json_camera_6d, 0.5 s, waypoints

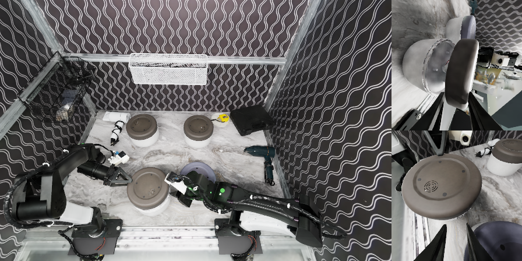R -88 250 744, -74 15 65, 37 -71 59, 34. L -287 217 750, 88 41 23, 43 -50 -75, 39. Camera 885, 3 -62 -78
{"right": {"position": [-0.088, 0.250, 0.744], "rotation": [-0.554, -0.683, -0.476, 0.373, -0.715, 0.592], "gripper": 0.034}, "left": {"position": [-0.287, 0.217, 0.750], "rotation": [0.193, -0.763, 0.617, 0.430, -0.499, -0.752], "gripper": 0.039}}

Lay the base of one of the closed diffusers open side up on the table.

{"right": {"position": [-0.034, 0.107, 0.789], "rotation": [-0.314, -0.945, -0.094, 0.772, -0.312, 0.554], "gripper": 0.034}, "left": {"position": [-0.276, 0.169, 0.737], "rotation": [0.346, -0.900, 0.264, 0.398, -0.114, -0.910], "gripper": 0.025}}
